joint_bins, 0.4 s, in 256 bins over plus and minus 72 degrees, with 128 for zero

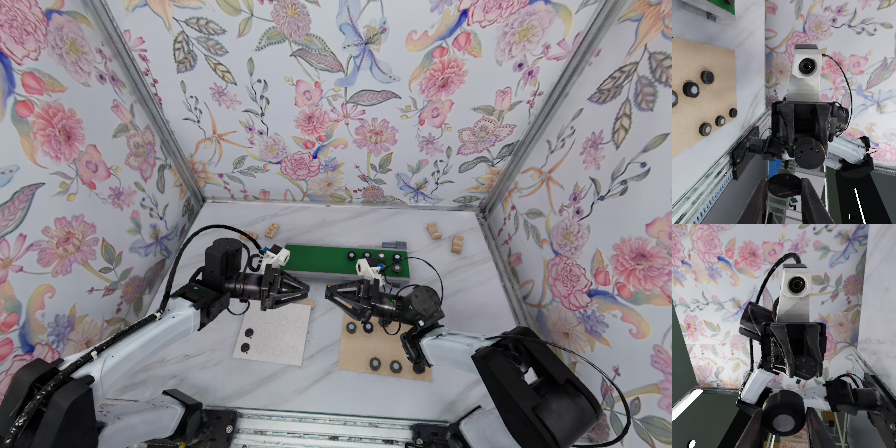R joints 30 91 27 76 -52 104, 242 -11 240, 13 98 15, -5 15 -99, 28. L joints -19 75 42 2 65 -65, 248 61 230, 6 -97 -21, 7 -21 98, 24. Camera -44 -36 809, 65 4 -76, 6 -100 -1

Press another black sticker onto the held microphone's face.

128 128 128 128 128 128 60 128 128 128 128 128 128 54
